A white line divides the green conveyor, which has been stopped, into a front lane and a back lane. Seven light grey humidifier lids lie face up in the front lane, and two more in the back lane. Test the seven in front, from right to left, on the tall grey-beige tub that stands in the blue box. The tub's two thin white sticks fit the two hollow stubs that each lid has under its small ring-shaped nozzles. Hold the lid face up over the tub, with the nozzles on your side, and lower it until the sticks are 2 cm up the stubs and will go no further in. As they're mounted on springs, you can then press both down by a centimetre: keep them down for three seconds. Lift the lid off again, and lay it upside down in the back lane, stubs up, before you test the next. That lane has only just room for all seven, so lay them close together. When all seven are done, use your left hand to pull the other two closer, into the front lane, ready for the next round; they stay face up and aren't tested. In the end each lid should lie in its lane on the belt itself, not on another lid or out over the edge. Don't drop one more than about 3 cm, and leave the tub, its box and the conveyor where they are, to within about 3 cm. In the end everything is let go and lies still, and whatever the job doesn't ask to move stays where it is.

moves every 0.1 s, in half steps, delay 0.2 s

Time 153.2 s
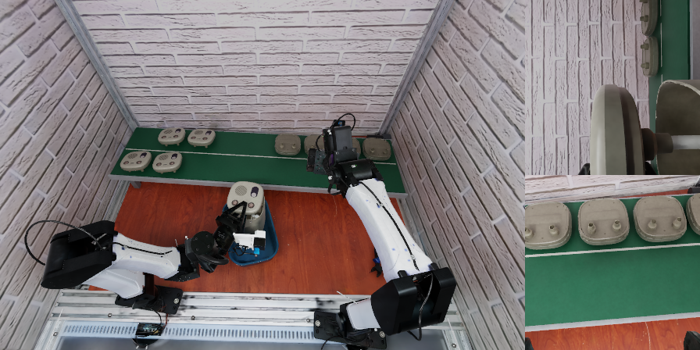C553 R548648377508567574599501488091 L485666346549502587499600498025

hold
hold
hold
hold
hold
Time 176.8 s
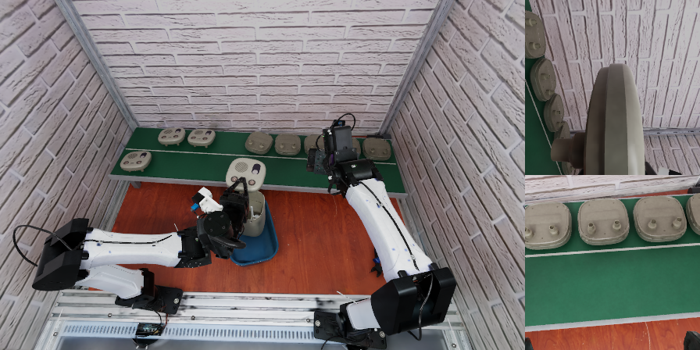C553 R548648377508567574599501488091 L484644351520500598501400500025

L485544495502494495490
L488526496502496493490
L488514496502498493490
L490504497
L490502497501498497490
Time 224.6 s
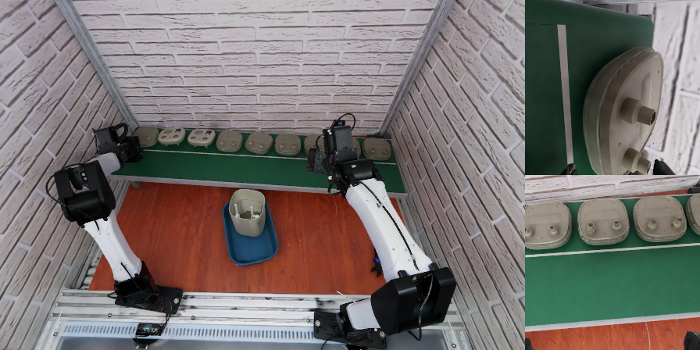C553 R548648377508567574599501488091 L368687431497554584498416554044

L542408499526486507500
L588416505536486505500
L626428509544488502500
L635462499540492497505
L622484493536492494505
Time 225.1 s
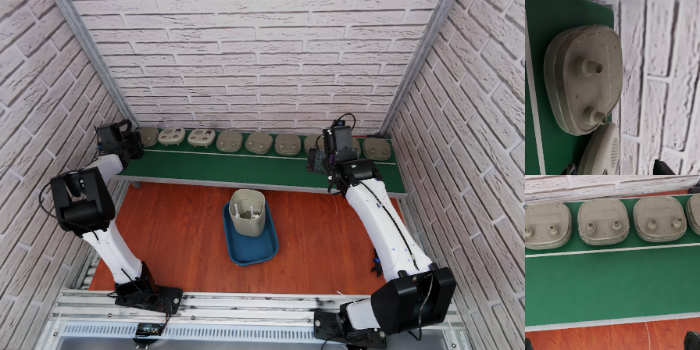C553 R548648377508567574599501488091 L380674428491543590500410543044

L575508494529492493500
L538522498521492494500
L508528505516492496500
L502538510509494496500
L501548513505496496500
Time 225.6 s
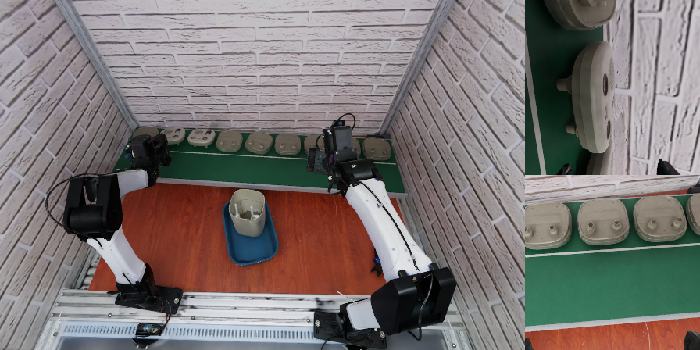C553 R548648377508567574599501488091 L399677424492532594499405532049

L502558510
L503548507
L503536507499498496500
L503526507
L505526509
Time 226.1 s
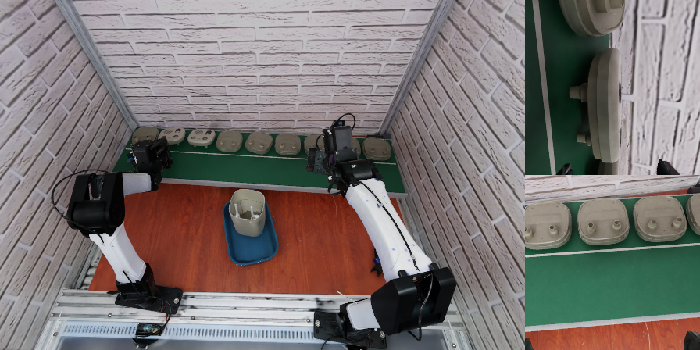C553 R548648377508567574599501488091 L398681425491531595499405531049

L505528509
L505528509
L505524507
L504512505
L501498504
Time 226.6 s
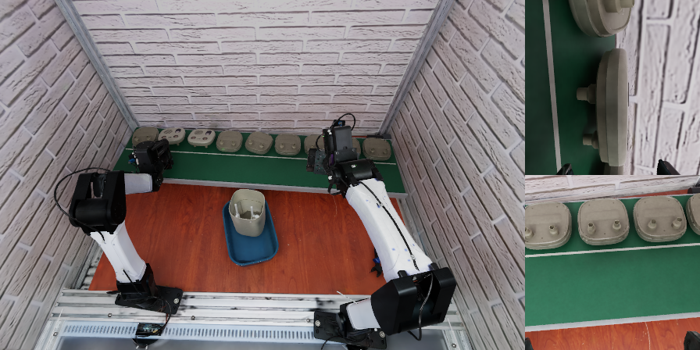C553 R548648377508567574599501488091 L398685425490532594498405532049

L501494502
L499496503
hold
hold
hold
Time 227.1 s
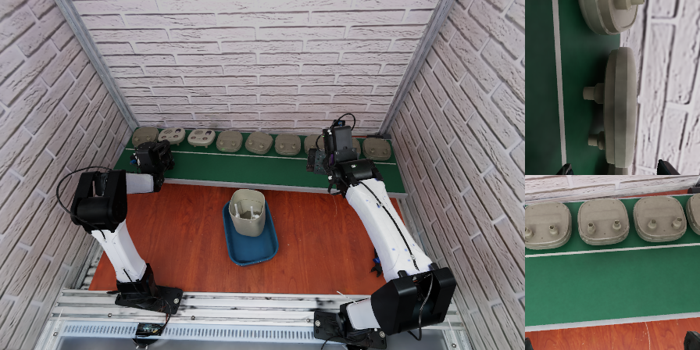C553 R548648377508567574599501488091 L399685426490531594497405531049

L500500504
L498502507
L497504520
L495504532498500501500
L495504543
L495508543
L494512541
L496516540
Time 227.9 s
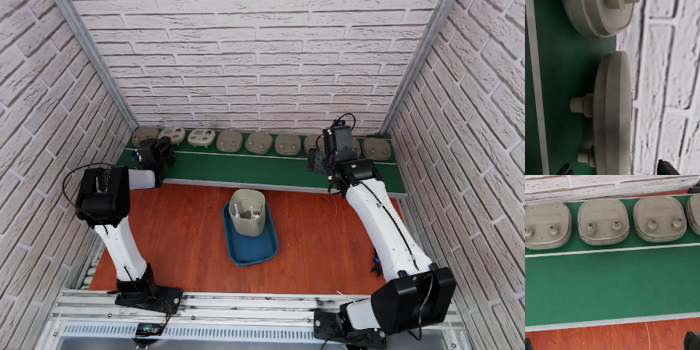C553 R548648377508567574599501488091 L398685433490530595497405530049

L497514536
L499512530
L498510518
L499510509496502500500
L499510503
